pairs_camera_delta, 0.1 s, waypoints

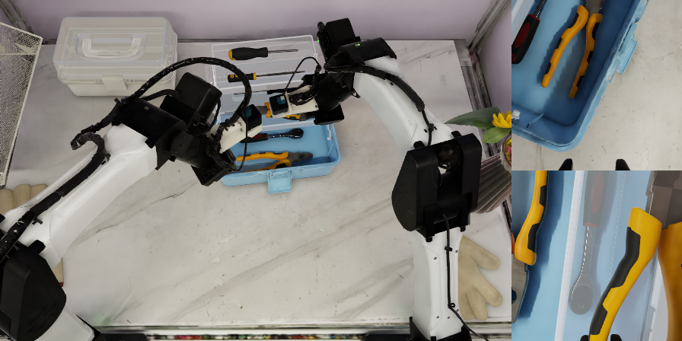R 103 -121 888, -38 27 89, -26 -95 18, 12. L -54 -13 773, 40 21 89, 50 76 -40, 21. Camera 855, 0 -41 -91

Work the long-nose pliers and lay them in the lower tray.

R: position x=+6 y=-3 z=-1 rotation rx=+1.2 ry=+1.9 rz=+0.2 grip=-12 | L: position x=-1 y=-1 z=+0 rotation rx=+0.4 ry=-0.2 rz=-0.1 grip=-1
